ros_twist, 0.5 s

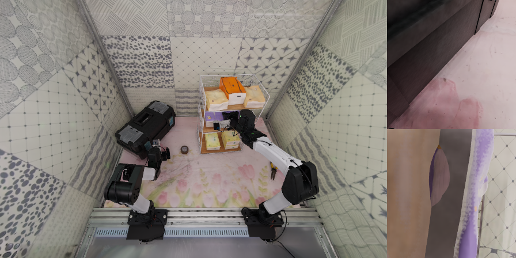R 477 -112 301, 88 41 -25, 22 12 97, 4. L 378 289 62, 88 6 -47, 9 -100 3, 93. Camera -119 76 892, 63 -1 -77, 0 -100 1

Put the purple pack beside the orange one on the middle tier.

right_twist: {linear: {x: 0.000, y: 0.000, z: 0.000}, angular: {x: 0.00, y: 0.00, z: 0.00}}
right_gripper: {position: 0.004}
left_twist: {linear: {x: 0.000, y: 0.000, z: 0.000}, angular: {x: 0.00, y: 0.00, z: 0.00}}
left_gripper: {position: 0.093}
